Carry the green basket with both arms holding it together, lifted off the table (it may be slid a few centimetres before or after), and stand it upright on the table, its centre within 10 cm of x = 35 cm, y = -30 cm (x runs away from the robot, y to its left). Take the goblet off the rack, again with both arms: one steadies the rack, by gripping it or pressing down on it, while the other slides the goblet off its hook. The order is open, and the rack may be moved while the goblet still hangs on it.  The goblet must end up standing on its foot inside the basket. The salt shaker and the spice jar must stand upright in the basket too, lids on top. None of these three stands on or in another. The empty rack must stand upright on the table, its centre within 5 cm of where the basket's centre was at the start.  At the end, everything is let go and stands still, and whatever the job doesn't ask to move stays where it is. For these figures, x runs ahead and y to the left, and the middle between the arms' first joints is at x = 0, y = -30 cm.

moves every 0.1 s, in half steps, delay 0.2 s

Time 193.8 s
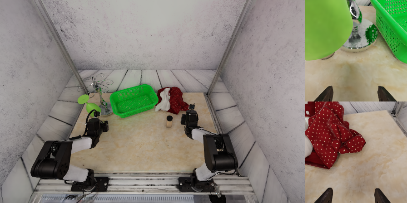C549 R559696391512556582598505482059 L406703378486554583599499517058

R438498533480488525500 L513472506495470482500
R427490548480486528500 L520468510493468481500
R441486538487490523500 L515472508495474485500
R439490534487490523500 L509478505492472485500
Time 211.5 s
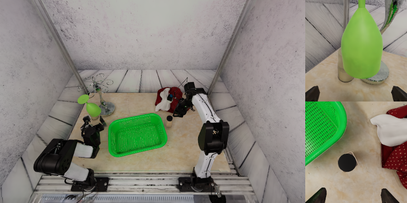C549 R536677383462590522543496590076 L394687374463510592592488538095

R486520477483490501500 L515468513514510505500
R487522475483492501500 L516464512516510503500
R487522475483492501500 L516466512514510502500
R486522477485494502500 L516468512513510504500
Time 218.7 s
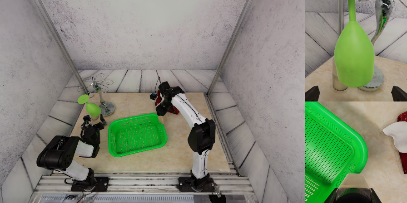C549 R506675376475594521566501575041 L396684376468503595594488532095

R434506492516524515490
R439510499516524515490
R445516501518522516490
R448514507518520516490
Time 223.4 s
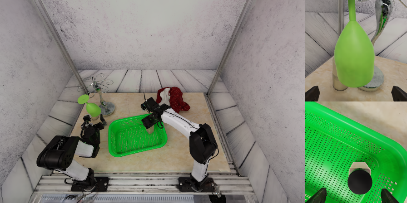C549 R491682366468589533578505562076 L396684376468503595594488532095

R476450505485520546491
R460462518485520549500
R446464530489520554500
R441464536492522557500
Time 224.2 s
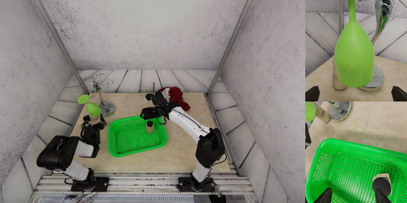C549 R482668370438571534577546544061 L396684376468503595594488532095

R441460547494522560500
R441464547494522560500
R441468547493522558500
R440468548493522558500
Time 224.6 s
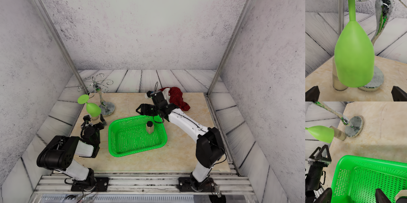C549 R475663375426554540566567533061 L396684376468503595594488532095

R430472550492522560500
R422478548492522560500
R413482551492522557500
R411480554493524556500
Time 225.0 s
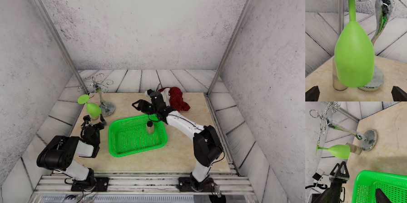C549 R467658380418534546549584524061 L396684376468503595594488532095

R434480549495520544500
R435468551498522544500
R432454554501524547500
R436456550502522542500
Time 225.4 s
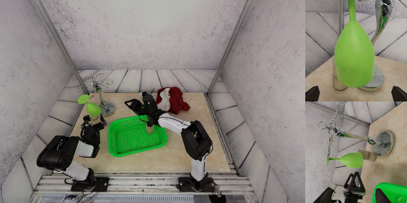C549 R455660385416522551533593515061 L396684376468503595594488532095

R430472545498520541500
R436482544498520538500
R440482548496522537500
R459490536499518528500
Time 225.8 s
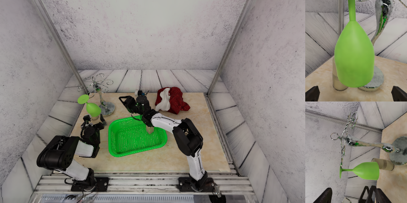C549 R444654390418507557517598513061 L396684376468503595594488532095

R468492530497516524500
R472494528500514521500
R470496530500512521500
R470504524500510518500
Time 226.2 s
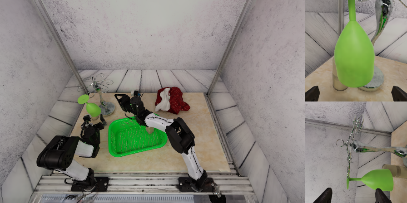C549 R437652393421498561506599510061 L396684376468503595594488532095

R473512521498510514500
R477512520498510511500
R478510518499508510500
R478510518501508511500
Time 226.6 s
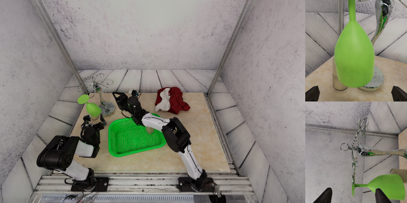C549 R434651395423494564500600510061 L396684376468503595594488532095

R477514517500506508500
R481518515500506508500
R486520512500506506500
R489520512499506504500
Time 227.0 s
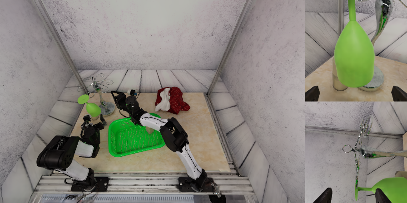C549 R431650396424491564497599510061 L396684376468503595594488532095

R492516512500504503500
R491518510
R491520510
R492522509
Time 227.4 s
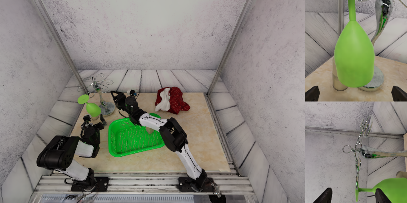C549 R431650397425490565496599510061 L396684376468503595594488532095

R496514504
hold
R501490499
R501490499
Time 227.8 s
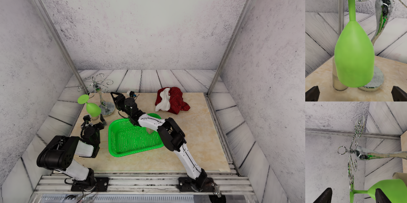C549 R430654398425491566496600509061 L396684376468503595594488532095

R501492499
R500494500
R500496500
hold
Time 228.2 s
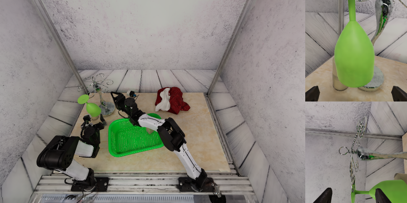C549 R430653398426490566495599510061 L396684376468503595594488532095

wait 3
R496504502 L499498507
R493506505497500497500 L496496513503502500500
R482508511 L492498530506500500500
R471518517494502495500 L489496544508500500500
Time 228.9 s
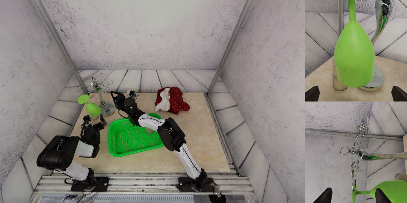C549 R430651398426489566494599511061 L396684377467503594594488533095

R463532523492500490500 L489492557513502498500
R463544523489500488500 L487486556514502499500
R467546521489500488500 L487484550516502501500
R478542515491502489500 L495484533514504499500
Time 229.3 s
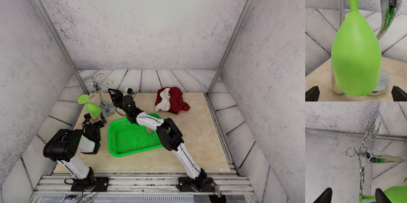C549 R425648400426487566493599512061 L393687384466503594593488534095

R481536512492502490500 L496484529511504499500
R482532511494502492500 L498486526511504499500
R482528514495500493500 L496488529508502500500
R485530513495500493500 L497492524508502500500
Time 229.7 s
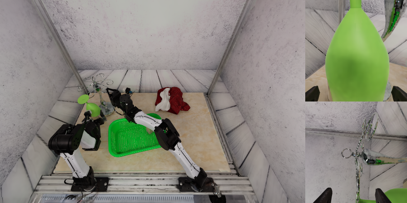C549 R422648402426488566494599511061 L391687389466500594593487534095

R486532512494500492500 L497492521506502500500
R486530512495500493500 L495492520506502500500
R486526509495500493500 L495494520506502500500
R489528509495500493500 L498496517
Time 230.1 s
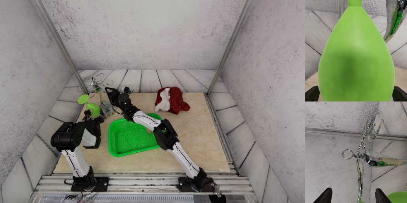C549 R421647403426487566493599512061 L390687392466498594593486534095

R492530506495500493500 L501496511
R493532505495500493500 L502492507
R493532505495500493494 L502490507
R493532505495500493494 L502490507
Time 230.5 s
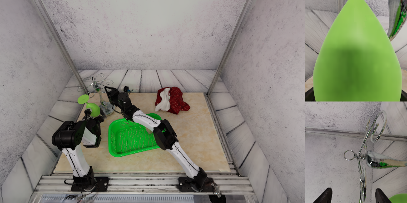C549 R420647404426486566493599512061 L390688393466499594593486534095

R493532505495500493489 L502490507
R493534505495500493489 L502492504
R493532505495500493489 L501496501
R494530503495500493494
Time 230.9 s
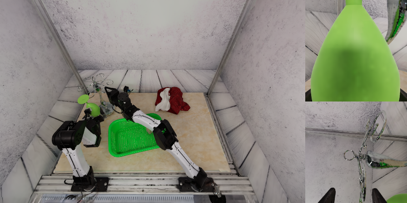C549 R420647404426487566493599512047 L390687394466497594593486533095

R496520502
R499508501
hold
hold
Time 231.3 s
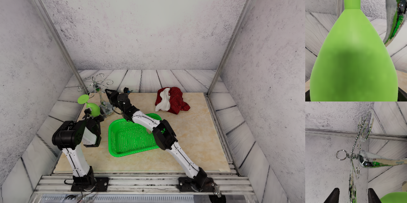C549 R419651404426491566496599509041 L390687394467496594593485532095

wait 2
R500498500501500501494 L500500500500500500494
R500498500501500501494 L500502500500500500494
R500498500501500501489 L500502500500500500489
R500498500501500501489 L500500500500500500489
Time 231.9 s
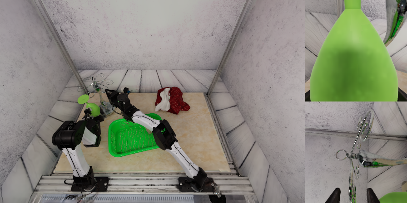C549 R419651404426491566496599510036 L390687394467496594593485532090

R501496499501500501489 L500498500500500500489
R501496499501500501489 L500498500500500500489
R501496499500500503489 L500498500500500500494
R501496499500500503490 L500498500500500500494
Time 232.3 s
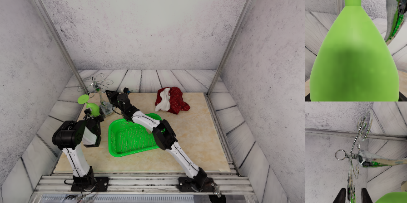C549 R419651404426491566496599510019 L390687394467497594593485532084

R501496499501500501493 L500498500500500500494
R500500500500500500495 L500498500500500500504
R500504500499500499495
R500508500
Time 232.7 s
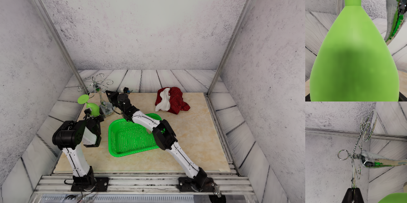C549 R419650404426488566494599511004 L390687394467497594593485532083

R500506500
R500508500
R500508500497500497504
R500506500
R500508500
R500508500
R500506500
R500506500
R500508500
R500506500
R500508500
R500506500
R500506500
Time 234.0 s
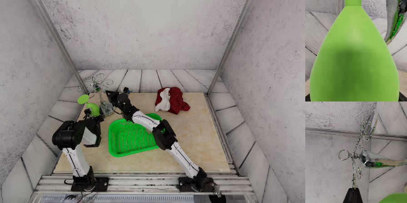C549 R419650404426488566494599511004 L390687394467497594593485532084

R500506500
R500508500
R500506500 L500496500
R500506500 L500494500
R499506501 L491484495499502499500
R499506501 L482474490
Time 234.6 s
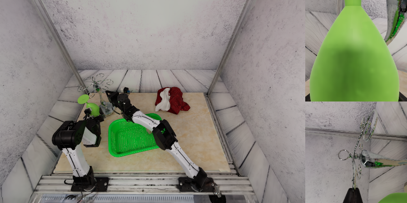C549 R419650404426489566494599511004 L390687394467497594593485533084

R499506501 L462474476499504499500
R499506501 L451488464496506496500
R499506501 L465512455485512487500
R500506503 L489522452479518478500
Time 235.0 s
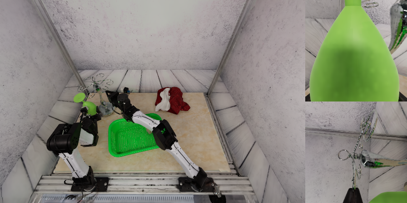C549 R419650404426489566494599511004 L383681391466496594593484533084

R499506501 L527518452474526469500
R499504501 L550520451471530463500
R499502501500500500540 L563526449465532458500
R500502500500500500540 L564536447461530454500
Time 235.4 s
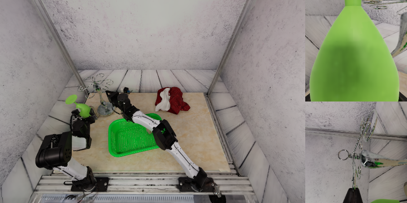C549 R419650404426489566495599511004 L382677383473505596593476527084

R501492501503500503540 L562544446458528451500
R503470500509500511519 L564546444456526450500
R510462492512500514511 L561540447456524450500
R516460485513500515500 L560524449459522450500
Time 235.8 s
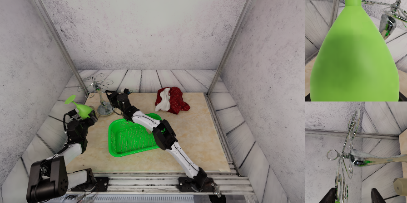C549 R419655404425497566501600505059 L391675375489520597590460518084

R540462471513502515500 L558510450462520449500
R562452462513502512500 L558506450463518448500
R582456463512504508500 L553508453465516452500
R591456471512506505500 L550510456467514456500
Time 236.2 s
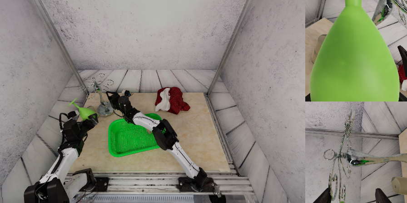C549 R423658401425496566500600506061 L399674368505534594580442517084

R587454479513506506500 L542508463470512462500
R595452494514510505500 L539502468474512466500
R599452501516510503500 L538494473477510469500
R603442502517510505500 L538490473480510468500
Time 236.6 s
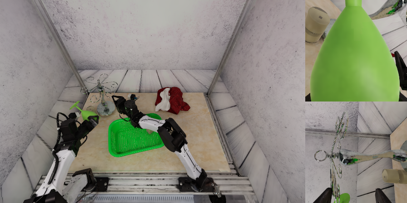C549 R435662396427501568505600503061 L405674362518545588568430522084

R576418499522506512500 L532490480486508477500
R575404498526506513500 L533490484486510477500
R576406493525504512500 L538490488485512478500
R592420491523506507500 L545486489485514475500
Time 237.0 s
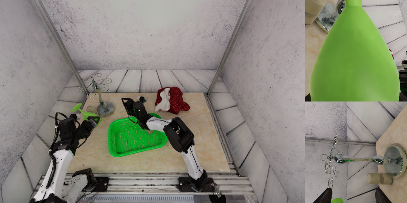C549 R448666398431507572511599501061 L409673358526549583559424526084

R573418496523504510500 L536490493488512481500
R574418499525506509500 L541494494485514478500
R575422495523504507500 L544496494482516478500
R589430491523504505500 L551490495482518475500
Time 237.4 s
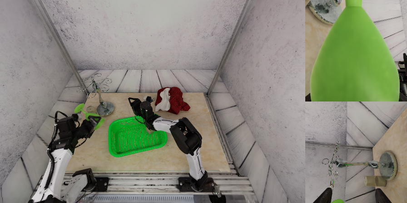C549 R460666398434509575514599501061 L413671356535551579552420529084

R571424496523504507500 L541492497486514479500
R572424498523504507500 L542492495485514481500
R572428495524504506500 L545494495482514478500
R586436491521504503500 L551490495480518477500
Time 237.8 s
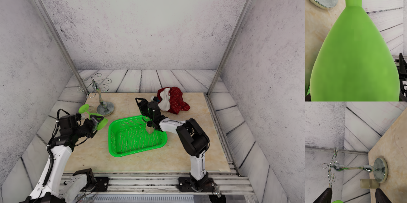C549 R473667398438511578518598501061 L419670355544553572546417533084

R569430495523504505500 L541492497485514481500
R569428498523504505500 L541492494483514480500
R570434494524502503500 L545492492481516480500
R583446492521502500500 L551490492478518477500
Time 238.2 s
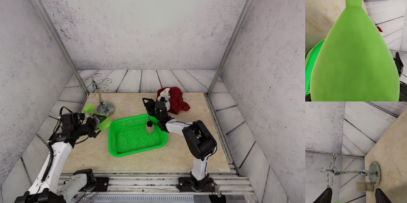C549 R485667398442513580522598500061 L424668354553554565540416537084

R566442495523502502500 L541492494482514481500
R566438495523504502500 L548492489478516477500
R568440494523502502500 L556492489472518475500
R556442492521502500500 L552490490475518477500
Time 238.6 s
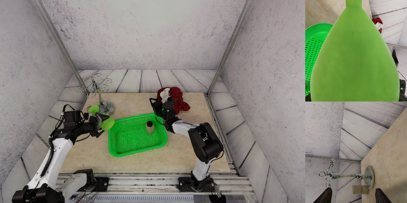C549 R497669398445515582525597499061 L430667353561554557535416542084

R551442497523502502500 L557490487470520473500
R534442495521500503500 L563490484466520472500
R518448492519498503500 L574488484459524468500
R510442492520498505500 L576488482456524468500
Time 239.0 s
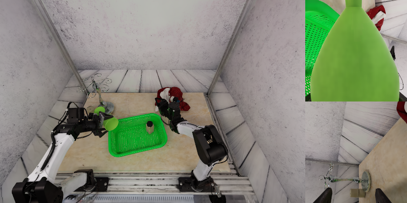C549 R505669398448515584527596499061 L437665352572553545529419550084

R508438494520498505500 L573488482453524468500
R505440494520498505500 L573490479450522468500
R505442494520498505500 L573492479449522470500
R507444495519498506500 L573494479448522471500
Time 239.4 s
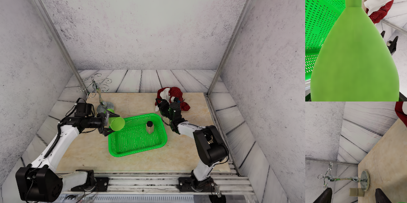C549 R505669397447515584527596500061 L448664351583550526525426563084

R506448497517498505500 L568494481448522474500
R504460498514500505500 L561492483451520477500
R499476499509500502500 L550494483457516480500
R497492500 L542494484461514484500
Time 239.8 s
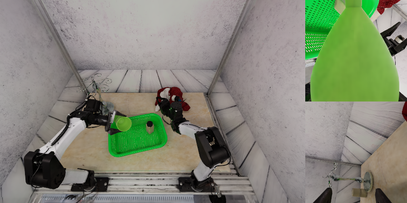C549 R506663397447509584526596506061 L458663350589545507524439576084

L536496484467512486500
L533496487471512487500
L531498487473512489500
L526500489474510490500
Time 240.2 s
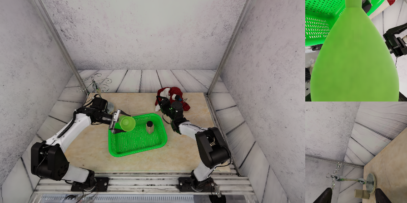C549 R506661397447507584525596508061 L463663349592540498525448581084

L528500490475510491500
R501504501 L526502489475510491500
L522502490480510493500
L515502492483508492500
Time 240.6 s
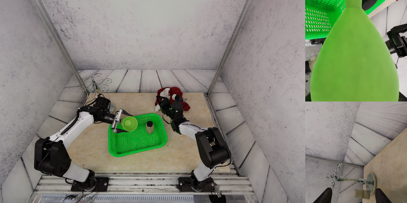C549 R506661397447507584525596508061 L466662348592538492526453584084

L510502492486506495500
L510502492488504495500
L510502492488504495500
L510504492488504495500
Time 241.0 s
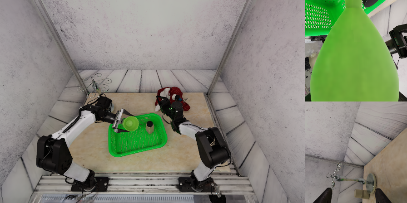C549 R506661397447507584525596508061 L467662348593537490527455585084

L508504494490504496500
L504504496491502498500
hold
hold
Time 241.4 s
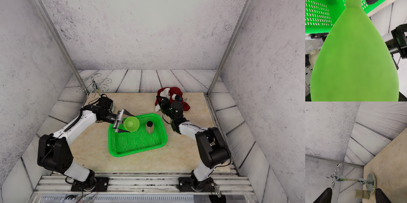C549 R506661397447507584525596508061 L468663348593534487527458586084

hold
hold
hold
hold
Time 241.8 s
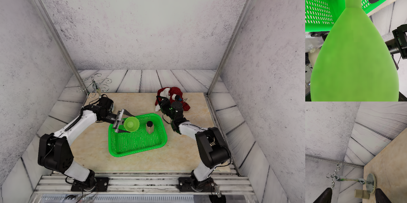C549 R506661397447507584525596508061 L468663347593534487527459587084

L506498500496502499500
L513498498491504498500
L527496497478508494500
L540496498467512492500
L551494497457514491500
L555492496451514491500
L553490492450514493500
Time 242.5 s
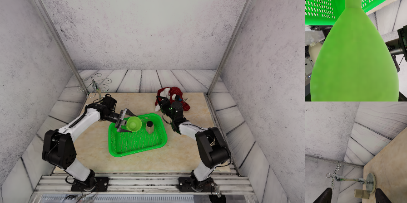C549 R506662397447507584525596508061 L474662348593529477531470590084

L553488492447514493500
L553494489449516494500
L552500485450516495500
L539520484459512498500
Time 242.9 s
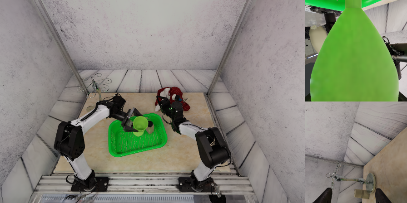C549 R506662397447507584525596508061 L483662347591519464538488592084

L526538486469508499500
L513558495480504498500
L506574500487502499500
L501576501493500499500
